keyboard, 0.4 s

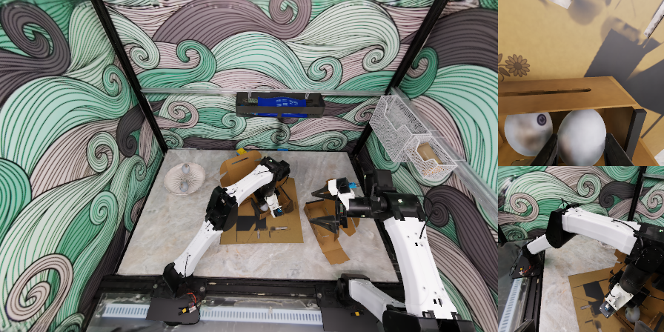R 198 557 314, -89 38 23, 26 2 97, 92. L 64 819 481, -9 100 -4, -89 -10 -44, 40. Camera 882, -1 76 65, 100 1 0

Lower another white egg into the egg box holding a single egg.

L> f1 s2 z15
